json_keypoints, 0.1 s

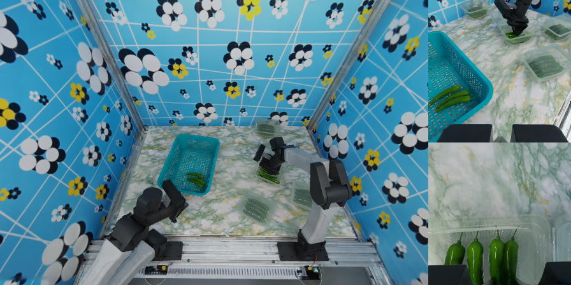R 380 -249 20, 26 21 -94, 87 -47 13, 25. L 132 181 174, 55 -66 -52, -77 -64 -1, 0. Camera -123 60 875, 64 1 -77, 0 -100 -1
{"right": {"points": [348.9, -274.3, 133.5, 359.9, -238.6, 17.3, 399.2, -259.5, 23.3]}, "left": {"points": [65.9, 259.3, 235.9, 123.8, 174.2, 173.5, 139.3, 187.0, 173.6]}}

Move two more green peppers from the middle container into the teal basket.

{"right": {"points": [347.3, -273.6, 145.1, 358.9, -239.3, 29.0, 393.5, -257.7, 33.7]}, "left": {"points": [65.9, 259.2, 236.0, 123.9, 174.1, 173.7, 139.3, 186.8, 173.9]}}
